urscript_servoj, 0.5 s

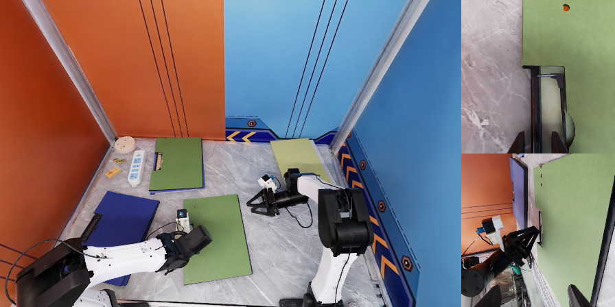R joints 2 112 67 -54 -70 -8, 311 -137 105, -7 94 -34, 1 -34 -94, 55. L joints -57 91 42 -24 -31 -58, 230 107 29, 57 7 -82, 10 -99 -1, 22. Camera -56 -40 835, 65 -2 -76, -2 -100 1
servoj([0.0318, 1.9540, 1.1724, -0.9398, -1.2237, -0.1353]) # right
rq_move(106) # right
servoj([-0.9894, 1.5802, 0.7272, -0.4256, -0.5357, -1.0107]) # left
rq_move(195) # left

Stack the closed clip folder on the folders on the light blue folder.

servoj([0.0318, 1.9543, 1.1724, -0.9398, -1.2215, -0.1353]) # right
rq_move(103) # right
servoj([-0.9956, 1.6190, 0.6937, -0.3449, -0.5689, -1.0328]) # left
rq_move(197) # left
